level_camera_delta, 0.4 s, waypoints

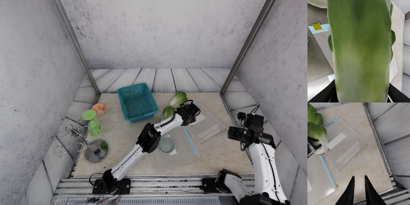R 454 683 368, 14 82 55, 97 0 -25, 24. L 264 824 554, 36 80 47, 89 -45 9, 66. Camera 878, 0 75 66, 100 0 0

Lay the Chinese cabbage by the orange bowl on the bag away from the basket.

R500500500500500500501 L503507499502499501530
